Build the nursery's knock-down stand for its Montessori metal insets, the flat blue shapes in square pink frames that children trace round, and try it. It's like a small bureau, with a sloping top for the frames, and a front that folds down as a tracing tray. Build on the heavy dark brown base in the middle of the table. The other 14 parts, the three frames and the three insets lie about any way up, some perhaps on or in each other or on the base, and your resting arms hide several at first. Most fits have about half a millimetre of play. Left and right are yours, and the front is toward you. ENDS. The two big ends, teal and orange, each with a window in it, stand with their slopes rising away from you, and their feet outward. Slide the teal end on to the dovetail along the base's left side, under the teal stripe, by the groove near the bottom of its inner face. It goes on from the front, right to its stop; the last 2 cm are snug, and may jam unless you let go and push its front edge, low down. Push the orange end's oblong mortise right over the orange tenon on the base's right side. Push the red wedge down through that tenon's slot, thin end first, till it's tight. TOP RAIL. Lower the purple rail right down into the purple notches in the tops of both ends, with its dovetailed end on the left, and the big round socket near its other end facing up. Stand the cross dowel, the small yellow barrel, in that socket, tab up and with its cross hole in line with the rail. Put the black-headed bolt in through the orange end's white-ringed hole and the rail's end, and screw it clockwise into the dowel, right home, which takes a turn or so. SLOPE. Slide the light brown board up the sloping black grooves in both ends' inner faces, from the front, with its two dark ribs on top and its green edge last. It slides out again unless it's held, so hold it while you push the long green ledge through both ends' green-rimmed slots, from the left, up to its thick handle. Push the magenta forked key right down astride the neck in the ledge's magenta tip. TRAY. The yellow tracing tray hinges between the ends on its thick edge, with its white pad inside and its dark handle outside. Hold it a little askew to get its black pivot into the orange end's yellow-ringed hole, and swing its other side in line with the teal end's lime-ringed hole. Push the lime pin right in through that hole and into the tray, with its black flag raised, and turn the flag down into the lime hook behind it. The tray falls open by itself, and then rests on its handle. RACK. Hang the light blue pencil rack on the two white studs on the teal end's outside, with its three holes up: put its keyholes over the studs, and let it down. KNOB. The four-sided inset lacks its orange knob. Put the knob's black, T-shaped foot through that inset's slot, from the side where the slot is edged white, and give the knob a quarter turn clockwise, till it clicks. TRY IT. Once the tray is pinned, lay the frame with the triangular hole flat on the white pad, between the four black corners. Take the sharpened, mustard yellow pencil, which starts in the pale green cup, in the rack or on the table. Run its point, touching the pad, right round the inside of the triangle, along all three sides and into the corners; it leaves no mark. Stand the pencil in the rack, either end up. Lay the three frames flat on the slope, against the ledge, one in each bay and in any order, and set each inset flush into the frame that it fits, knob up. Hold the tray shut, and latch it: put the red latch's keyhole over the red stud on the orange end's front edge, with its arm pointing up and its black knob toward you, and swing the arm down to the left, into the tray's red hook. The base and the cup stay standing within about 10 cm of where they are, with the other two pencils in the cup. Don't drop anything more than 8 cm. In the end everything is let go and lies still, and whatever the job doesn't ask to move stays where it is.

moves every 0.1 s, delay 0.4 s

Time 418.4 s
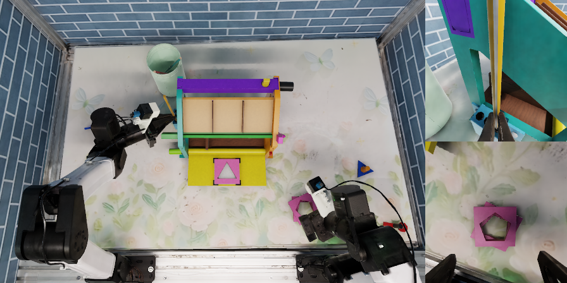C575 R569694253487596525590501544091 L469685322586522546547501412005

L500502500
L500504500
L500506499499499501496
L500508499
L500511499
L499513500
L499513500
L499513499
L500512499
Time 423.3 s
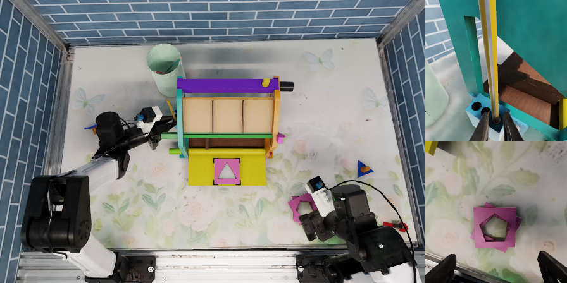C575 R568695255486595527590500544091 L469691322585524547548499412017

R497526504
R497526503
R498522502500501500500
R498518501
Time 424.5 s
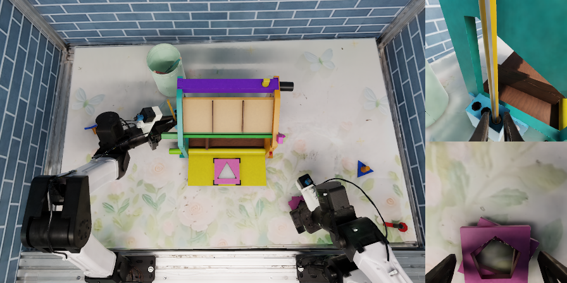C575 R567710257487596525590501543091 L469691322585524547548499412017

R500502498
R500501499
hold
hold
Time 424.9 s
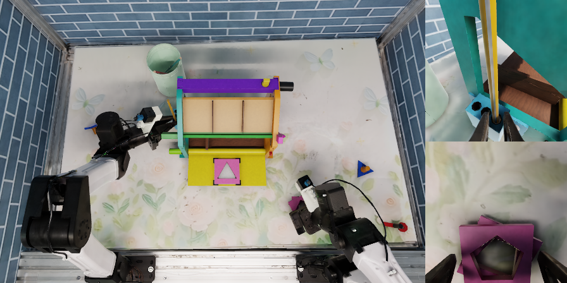C575 R567711256487596524590501543091 L469691322585524547548499412017

hold
hold
R500500500499500499460
R500500500499500499460
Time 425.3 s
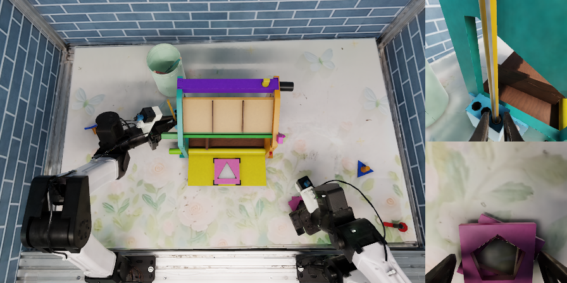C575 R567712255487596523590501543091 L469691322585524547548499412017

R500500500499500500460
R500499501500500500460
R500499501500500500460
hold
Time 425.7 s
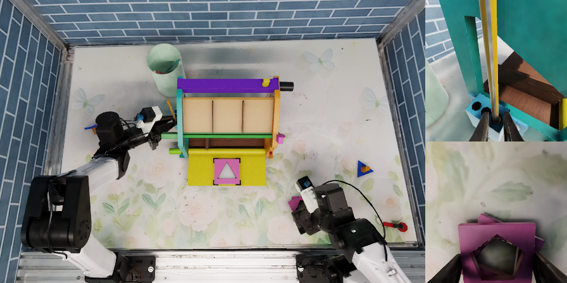C575 R567712255488596524590501543076 L469691322585524547548499413017

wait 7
R500486500 L489496492
R501473499501499499490 L478493484499501500500
R493461503500490496490 L462496483493491502500
R485457505500481492490 L449504485486481504500
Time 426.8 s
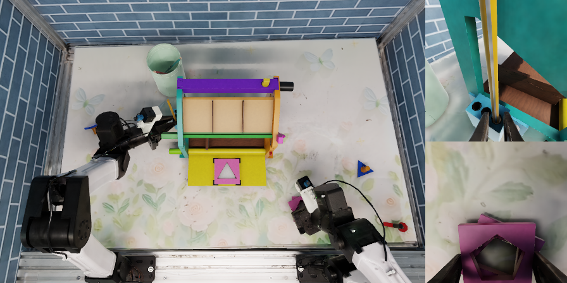C575 R567712256488596523590501543076 L469691322585524547548499413017

R472459506499472489490 L448514490482471505500
R465463505499468488490 L450520495480464507500
R460464508501467488490 L450521498482459506500
R458464512503468489490 L446518499485456505500
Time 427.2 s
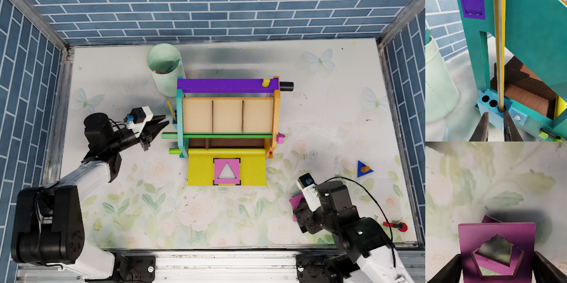C575 R564700259487596526587498549076 L459686320580526554556499417017

R456465518504470490490 L440513498490453503500
R455467522504471490490 L435509497494452501500
R455472527504473491490 L431512494497452500500
R455475529505474491490 L428513492500453501500
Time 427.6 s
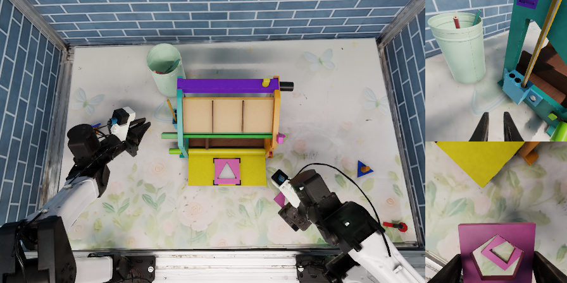C575 R547686263488597523561489579076 L444687319551539576584495446017

R456478531506477492490 L430520488500457502500
R456478532506479493490 L433523485500461503500
R457478534508481495490 L444522485500468503500
R457477535509483496490 L453524484499474503500
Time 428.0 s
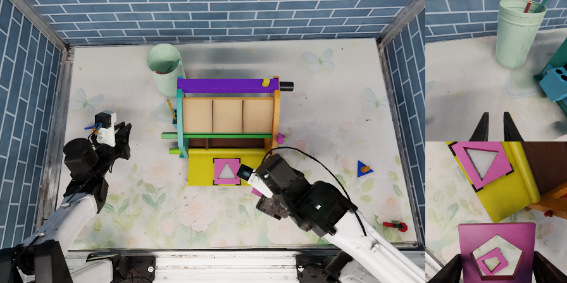C575 R532677272488596524540482590076 L429689317518544588598495482017

R458478535510484497490 L465521485499481502500
R457477535510485498490 L473517487499485502500
R459477535511487499490 L480513489500488501500
R460477535512488500490 L484512490499491501500
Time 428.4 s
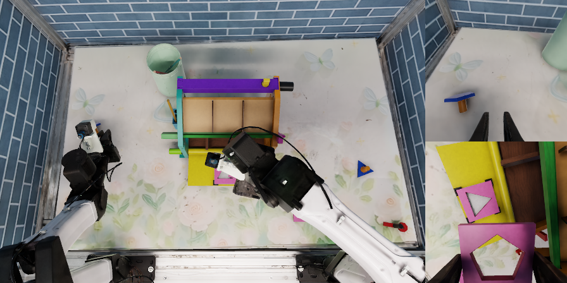C575 R514668285485594531520472594076 L412696312486546588599499516017

R463480533513490500490 L487513490499492500500
R465482531513491500490 L489514491498493500500
R470487526511492500490 L492513492498495500500
R474490523510493500490 L494512493498496500500
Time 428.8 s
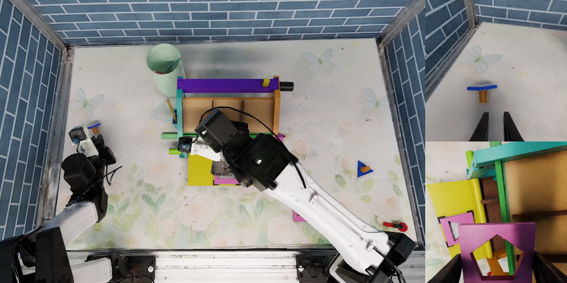C575 R501660297480590539511463592076 L407698310478545586597500525017

R483499518507495499490 L495511493498497500500
R489504516505497499490 L495511493498497500500
R494509512503498499490 L496511493498498500500
R496509512 L496510494
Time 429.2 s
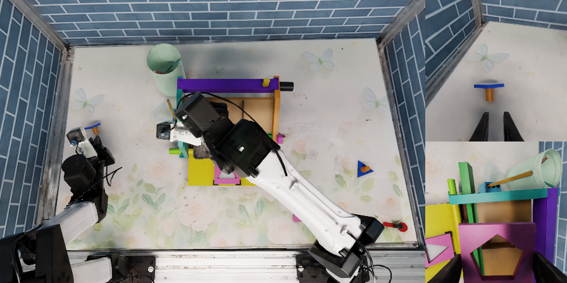C575 R491655307474584548504451587076 L405698310474545586596500529017

R496508511 L497505497
R497510509
R498507508
R498502507
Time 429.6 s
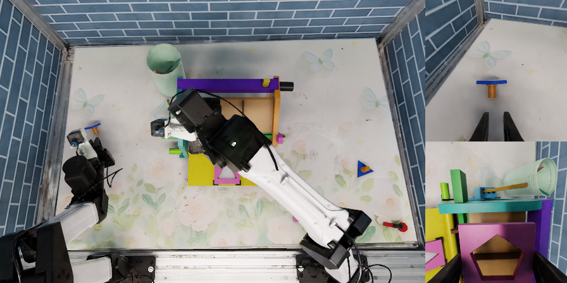C575 R489657308474583549501450587076 L404701308473547584595501530017

R498499506
R498499505
R499499505
R499499505
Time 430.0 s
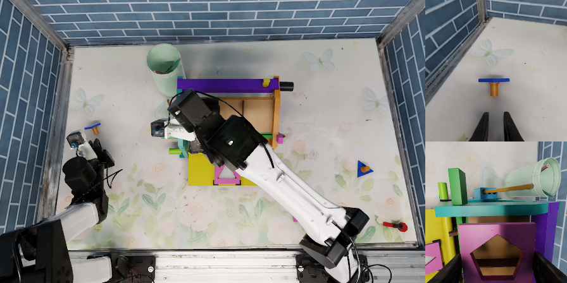C575 R489659309474584548501450587076 L404701308473546585595501530017

R500498504
R499497503
R499498501
R500498500
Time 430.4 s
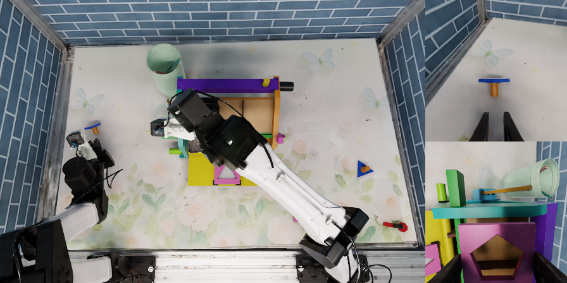C575 R488659310474583549501449586076 L404701308472546585595501531017

hold
R501498499
R501497499
R501497499
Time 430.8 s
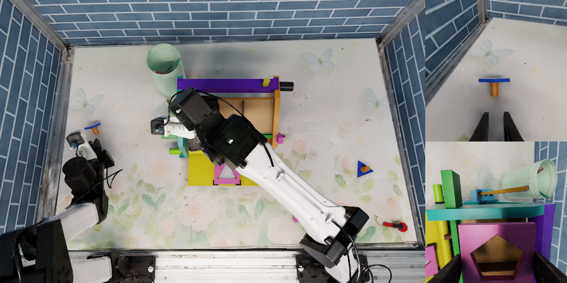C575 R488659311473583550501449586076 L404701308472546585595501531017

R501497499
R501497499
R501497499
R501497499
R501498499
R501498499
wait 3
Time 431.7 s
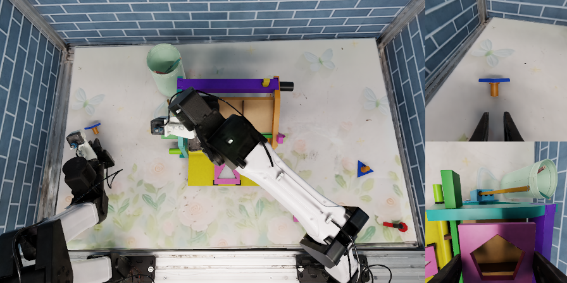C575 R488659311473582550501448586076 L404701308472546584595501531017

hold
R501509503498500499490
R502516506498499498490
R501515506
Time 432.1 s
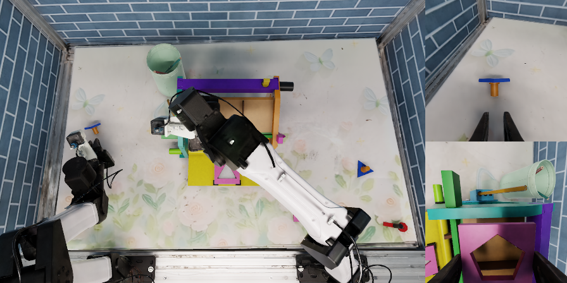C575 R488659311473582550501448586076 L404701308472546584595501531017

R500513504
R496507503
R495507502
R495507502
R495507502
R495507501
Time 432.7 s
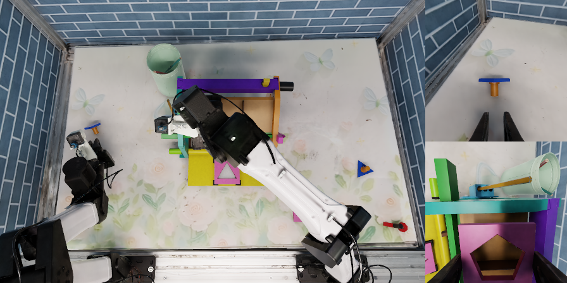C575 R490661312475583550501449586076 L404701308472546584595501531017

R496507501
R496507501
R497507501
R498505500
hold
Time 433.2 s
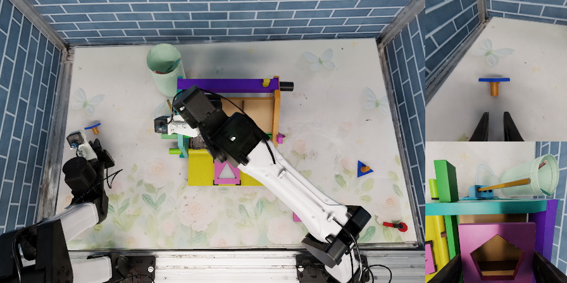C575 R490661312474583550501449586076 L404701308472546584595501531017

R500497500
R500497500
R500497500
R500497500
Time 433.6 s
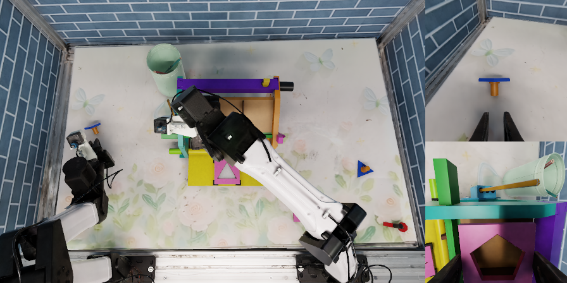C575 R489663312475584549500450586076 L404701308472546584595501531017

R500497500
R500497500
R500497500
R501498500
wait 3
R500501500
R500503501
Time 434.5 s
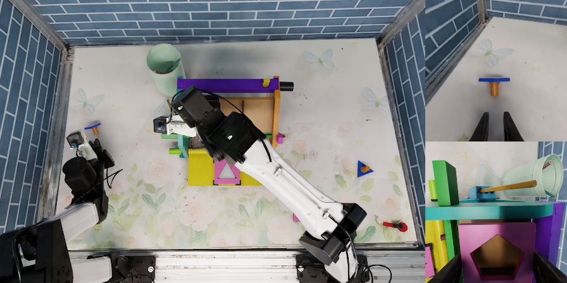C575 R489662313474583549500449586076 L404701308472546584595501531017

R500503501
R500503501
R501503500
R501503500
R501504500
R501504500
R501504500
R501503499
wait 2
